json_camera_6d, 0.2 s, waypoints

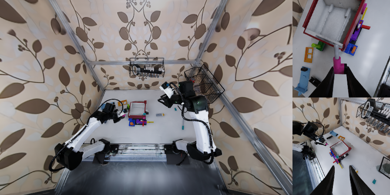R 100 9 596, -67 -2 74, 61 -57 54, 34. L -219 174 803, 42 23 88, 38 83 -41, 27. Camera 896, -2 -64 -77
{"right": {"position": [0.100, 0.009, 0.596], "rotation": [-0.413, -0.819, -0.399, 0.613, -0.574, 0.544], "gripper": 0.034}, "left": {"position": [-0.219, 0.174, 0.803], "rotation": [0.823, -0.506, -0.260, 0.382, 0.830, -0.405], "gripper": 0.027}}

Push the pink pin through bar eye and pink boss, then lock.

{"right": {"position": [0.048, -0.003, 0.641], "rotation": [-0.226, -0.969, -0.099, 0.748, -0.238, 0.619], "gripper": 0.034}, "left": {"position": [-0.142, 0.110, 0.789], "rotation": [0.753, -0.253, -0.607, 0.127, 0.961, -0.244], "gripper": 0.000}}
